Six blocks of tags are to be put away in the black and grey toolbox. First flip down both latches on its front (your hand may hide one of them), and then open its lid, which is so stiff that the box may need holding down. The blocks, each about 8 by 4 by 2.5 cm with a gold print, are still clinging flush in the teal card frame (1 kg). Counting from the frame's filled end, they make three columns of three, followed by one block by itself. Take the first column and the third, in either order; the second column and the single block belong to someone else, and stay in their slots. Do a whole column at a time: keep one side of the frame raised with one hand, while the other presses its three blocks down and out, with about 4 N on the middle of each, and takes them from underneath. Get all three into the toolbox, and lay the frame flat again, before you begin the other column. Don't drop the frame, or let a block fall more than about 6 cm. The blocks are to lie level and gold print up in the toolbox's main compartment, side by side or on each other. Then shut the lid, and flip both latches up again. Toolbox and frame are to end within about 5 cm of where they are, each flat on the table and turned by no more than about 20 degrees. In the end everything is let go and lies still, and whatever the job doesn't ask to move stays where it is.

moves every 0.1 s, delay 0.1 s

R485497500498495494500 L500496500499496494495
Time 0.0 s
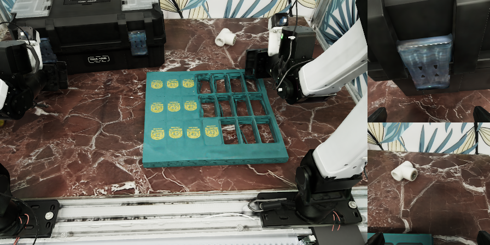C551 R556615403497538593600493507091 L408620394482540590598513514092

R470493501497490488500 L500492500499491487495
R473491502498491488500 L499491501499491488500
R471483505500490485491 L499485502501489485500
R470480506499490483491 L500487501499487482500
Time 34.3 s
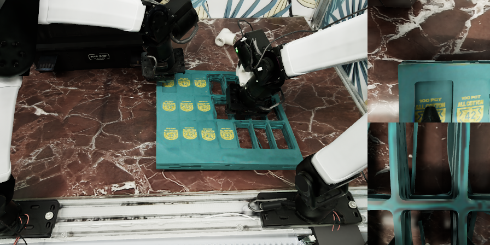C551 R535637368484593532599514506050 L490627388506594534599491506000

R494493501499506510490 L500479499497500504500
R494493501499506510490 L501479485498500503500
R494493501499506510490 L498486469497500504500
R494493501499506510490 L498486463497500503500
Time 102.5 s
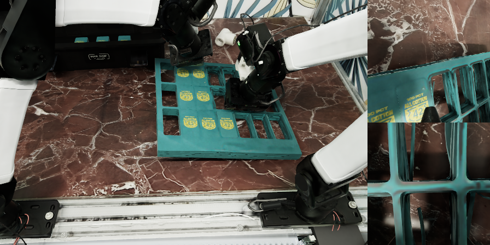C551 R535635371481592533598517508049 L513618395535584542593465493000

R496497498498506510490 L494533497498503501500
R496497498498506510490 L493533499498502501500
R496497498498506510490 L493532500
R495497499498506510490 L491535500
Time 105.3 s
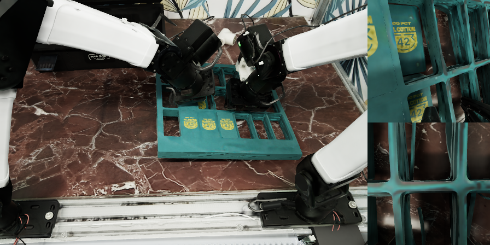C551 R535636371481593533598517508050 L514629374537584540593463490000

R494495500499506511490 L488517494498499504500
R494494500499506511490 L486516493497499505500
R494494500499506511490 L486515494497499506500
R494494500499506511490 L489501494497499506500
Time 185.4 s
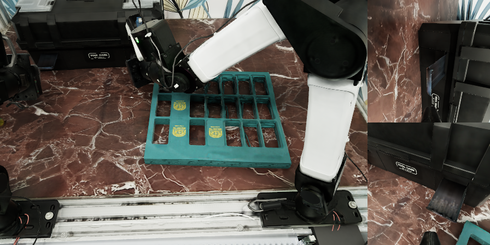C551 R470613389453547574584499554000 L407615384493551586496414551000

L499492503
L500495503
L500496503
L500496503
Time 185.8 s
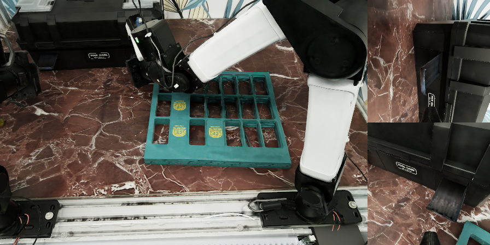C551 R470613389453547574584499554000 L407613384493549587496413549000

L500497502
hold
hold
hold
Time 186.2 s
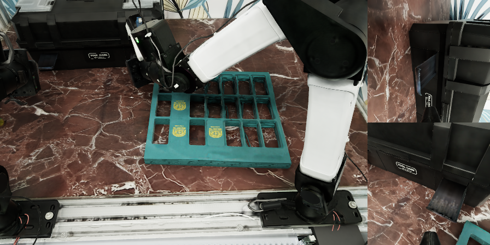C551 R470613389453547574584499554000 L407612385493548587496412548000

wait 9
R497507503501500502500 L499504505504502503500
R495514506503500504500 L499506510509503506500
R495526507502500503500 L499518509508504507500
R497532506 L499527505505505508500
R497528511501499502500 L499529507502504507500
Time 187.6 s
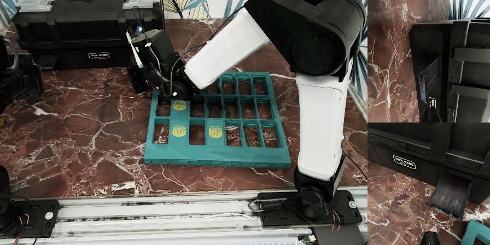C551 R470621390453548574584499554000 L407617387493546588501411547000

R497523515501498502500 L499529510501504506500
R497512524500498501500 L500524516498503503500
R496503531500498500500 L500519521496502501500
R493481530 L500497523497502500500
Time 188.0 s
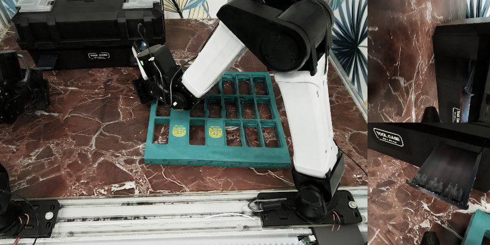C551 R472632394455551573585499553000 L406629389492551585506415552000

R493470523501499500500 L500484519497501500500
R495468514 L500479510497501500500
R495462512 L500476505497501500500
R494453515502498502500 L500472509
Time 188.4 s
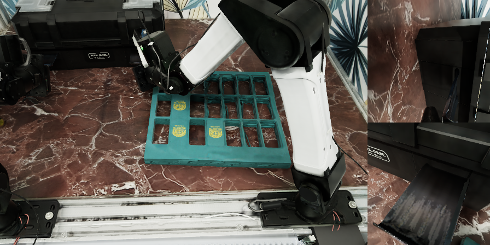C551 R471630401456553572585498553000 L406624397492552585506415552000

R492445518504498504500 L500471513501502500500
R493447522506499505500 L500476515
R494452523506499505500 L500481514501502500500
R495461519505499504500 L500486513
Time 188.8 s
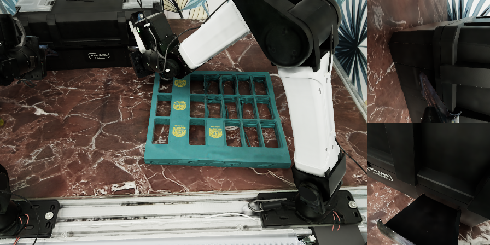C551 R470622405456553572585499553000 L405615401492550586506414551000

R495467516504499503500 L501489511
R495472513503499503500 L501494509
R495475511503499503500 L501499507
R496477512504499503500 L501502506499502500500
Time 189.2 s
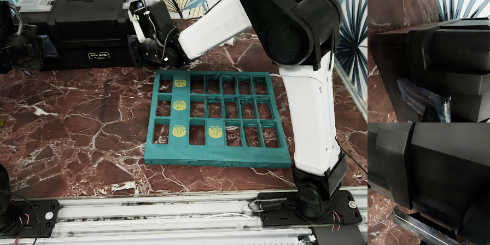C551 R469617410455551573585500553000 L405609406492548587506413549000

R497478513504500502500 L501503507
R497479514504500502500 L501503508
R497481513503500502500 L501502507
R498485510503500502500 L501503504
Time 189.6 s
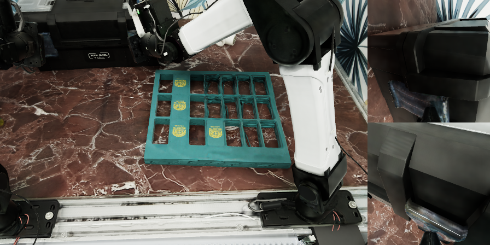C551 R469614411454550573585500553000 L404609408492548587506413549000

R498490507 L501502503
R498490507 L501502503
R498490507 L501502503
R498490507 L501502503
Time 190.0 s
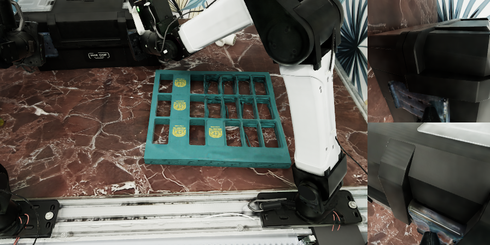C551 R468613412453549573585500553000 L404609408492549587507413549000

R499491507 L502501502
R500492506 L502500502
R500492506 L502498501
R501493505 L501499501
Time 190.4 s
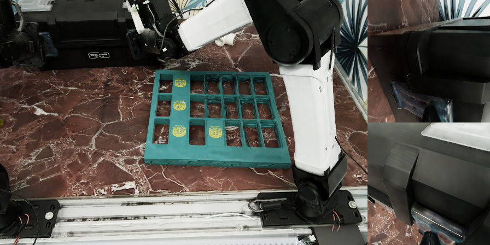C551 R468613412453549573584500554000 L404610408493550587507414550000

R501494505
R501495504
R501495503
R501495503
